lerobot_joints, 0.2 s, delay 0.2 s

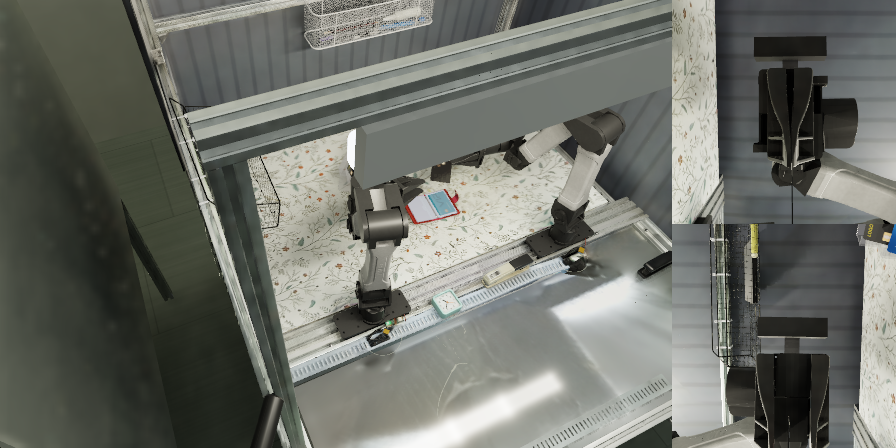R joints 13 96 29 66 -66 90, 254 -68 183, 19 98 -1, -2 -1 -100, 0. L joints -16 88 20 67 61 -90, 216 65 181, 22 -98 -1, 2 -1 100, 34. Camera -483 624 1173, 55 -24 -80, -40 -91 0
{"right_j1.pos": 13.0, "right_j2.pos": 96.2, "right_j3.pos": 28.9, "right_j4.pos": 66.2, "right_j5.pos": -66.1, "right_j6.pos": 90.1, "right_grip.pos": 0, "left_j1.pos": -16.3, "left_j2.pos": 87.7, "left_j3.pos": 19.6, "left_j4.pos": 66.7, "left_j5.pos": 61.1, "left_j6.pos": -89.5, "left_grip.pos": 46}

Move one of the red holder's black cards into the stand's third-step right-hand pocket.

{"right_j1.pos": 13.0, "right_j2.pos": 96.2, "right_j3.pos": 28.9, "right_j4.pos": 66.2, "right_j5.pos": -66.1, "right_j6.pos": 90.1, "right_grip.pos": 0, "left_j1.pos": -21.5, "left_j2.pos": 90.8, "left_j3.pos": 23.4, "left_j4.pos": 66.0, "left_j5.pos": 55.6, "left_j6.pos": -89.6, "left_grip.pos": 41}
